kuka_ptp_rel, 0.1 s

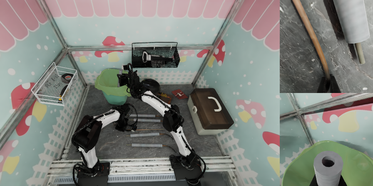R joints 38 132 126 2 2 13, 546 118 328, 81 59 -8, 56 -80 -22, 17. L joints -34 106 66 -49 7 82, 260 111 17, -5 -10 -99, -91 41 1, 5. Camera -108 29 908, 63 -6 -77, -8 -100 2

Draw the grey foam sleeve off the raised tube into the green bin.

R: GRIP(51.8)
L: PTP_REL {A1 0.12, A2 -0.04, A3 0.05, A4 0.10, A5 -0.22, A6 0.10}
L: GRIP(21.9)
